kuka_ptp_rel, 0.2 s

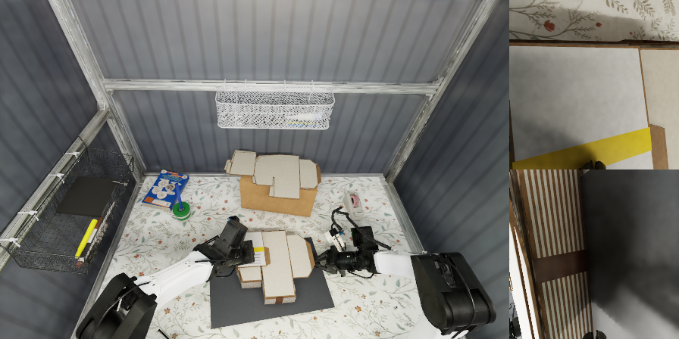R joints 7 101 40 -3 -52 28, 299 -126 48, 15 83 -54, -4 -54 -84, 0. L joints -32 84 45 -13 3 -41, 306 102 89, 48 -37 -80, 1 -91 42, 0. Camera -84 62 902, 69 3 -72, 4 -100 0

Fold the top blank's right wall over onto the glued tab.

R: PTP_REL {A1 1.44, A2 -0.68, A3 -0.41, A4 1.57, A5 0.79, A6 2.22}
